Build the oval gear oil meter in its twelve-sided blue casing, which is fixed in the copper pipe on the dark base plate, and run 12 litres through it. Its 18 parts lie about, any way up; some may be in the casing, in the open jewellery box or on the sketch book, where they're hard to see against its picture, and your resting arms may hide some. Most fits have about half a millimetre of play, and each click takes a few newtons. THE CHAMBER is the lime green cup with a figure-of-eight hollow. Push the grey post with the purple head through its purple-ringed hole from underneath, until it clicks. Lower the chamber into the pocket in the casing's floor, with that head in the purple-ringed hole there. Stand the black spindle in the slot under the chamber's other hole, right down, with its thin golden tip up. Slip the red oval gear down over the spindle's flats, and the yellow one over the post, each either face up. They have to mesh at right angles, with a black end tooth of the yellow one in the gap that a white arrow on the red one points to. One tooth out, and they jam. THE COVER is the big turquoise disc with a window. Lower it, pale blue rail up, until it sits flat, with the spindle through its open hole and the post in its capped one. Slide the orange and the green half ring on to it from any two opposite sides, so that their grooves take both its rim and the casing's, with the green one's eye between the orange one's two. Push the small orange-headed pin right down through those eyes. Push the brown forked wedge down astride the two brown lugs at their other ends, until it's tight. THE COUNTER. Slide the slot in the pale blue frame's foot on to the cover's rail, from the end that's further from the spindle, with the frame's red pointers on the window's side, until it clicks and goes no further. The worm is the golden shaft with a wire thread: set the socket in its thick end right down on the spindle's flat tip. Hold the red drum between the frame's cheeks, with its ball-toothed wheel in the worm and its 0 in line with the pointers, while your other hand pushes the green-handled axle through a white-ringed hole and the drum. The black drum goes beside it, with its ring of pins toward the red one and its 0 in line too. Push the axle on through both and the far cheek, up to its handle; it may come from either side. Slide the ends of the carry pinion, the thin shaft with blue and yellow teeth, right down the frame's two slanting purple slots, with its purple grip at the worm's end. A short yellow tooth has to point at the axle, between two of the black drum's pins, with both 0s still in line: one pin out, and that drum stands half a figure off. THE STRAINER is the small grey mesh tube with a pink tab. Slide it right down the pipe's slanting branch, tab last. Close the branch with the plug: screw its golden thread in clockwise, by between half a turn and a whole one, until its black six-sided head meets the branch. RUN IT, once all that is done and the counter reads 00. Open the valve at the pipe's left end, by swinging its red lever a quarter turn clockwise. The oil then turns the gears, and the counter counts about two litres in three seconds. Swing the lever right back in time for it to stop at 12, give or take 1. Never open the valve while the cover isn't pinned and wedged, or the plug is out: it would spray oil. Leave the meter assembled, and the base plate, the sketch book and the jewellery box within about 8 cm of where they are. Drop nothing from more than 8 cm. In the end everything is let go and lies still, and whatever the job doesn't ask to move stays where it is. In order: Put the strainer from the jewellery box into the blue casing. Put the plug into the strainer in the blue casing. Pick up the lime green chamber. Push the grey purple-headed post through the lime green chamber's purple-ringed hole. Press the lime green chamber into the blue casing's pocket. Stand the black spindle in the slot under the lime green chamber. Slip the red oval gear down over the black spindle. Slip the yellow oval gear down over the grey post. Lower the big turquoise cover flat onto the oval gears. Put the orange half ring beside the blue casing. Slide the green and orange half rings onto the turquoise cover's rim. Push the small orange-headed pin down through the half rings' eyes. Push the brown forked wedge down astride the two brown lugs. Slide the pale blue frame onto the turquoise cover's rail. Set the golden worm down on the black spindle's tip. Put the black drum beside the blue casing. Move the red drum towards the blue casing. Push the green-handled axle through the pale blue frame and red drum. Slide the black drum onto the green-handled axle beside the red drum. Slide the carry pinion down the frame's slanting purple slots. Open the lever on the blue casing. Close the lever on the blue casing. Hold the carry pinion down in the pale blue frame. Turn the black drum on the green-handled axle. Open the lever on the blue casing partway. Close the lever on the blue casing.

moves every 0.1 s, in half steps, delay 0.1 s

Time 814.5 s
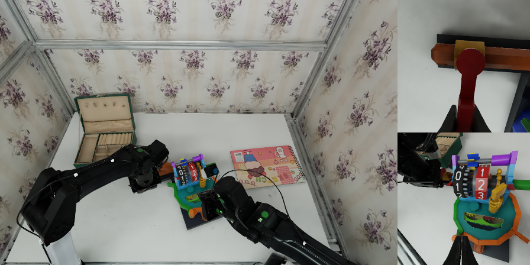C550 R501675331446563557582525551000 L452704352491599514592502540016

L508496507
L507496505
L507496505
R505494491500498500540 L502496506503506498524
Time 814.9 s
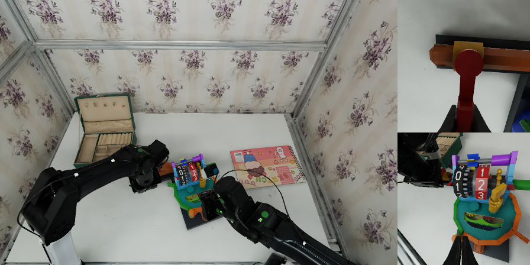C550 R501675331446563557582525551000 L452704352492599514592502540016

R512486483499498498540 L498496504503512498524
R518480478499498498525 L493498498500510500513
R523474474 L483500485495508507500
R516480482 L482484481495506507500
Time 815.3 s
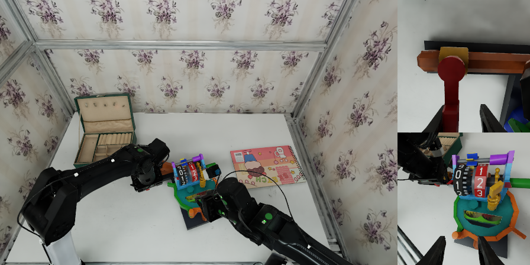C550 R503673330446562557582525551039 L455703355496598518593497537040

R510488487 L483468478495506507500
R505498493 L483450478495506507500
R503500495 L484436477497506505500
R502496496 L481446476497506505500
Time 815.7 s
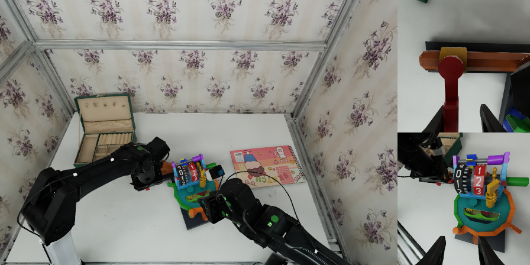C550 R504672328446563556582525551039 L455701355495598518593498536040

R500496497 L482448474495504504500
R500494497 L482448474495504504500
R500494500 L482448474495504504500
L482456474498504504500
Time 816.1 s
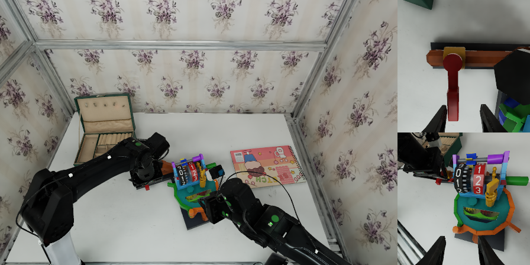C550 R505672328447563556583525551039 L455696356496598518593497535040

L473464465493504508500
L468472459490504510500
L469472461489504511500
L471470459489504511500
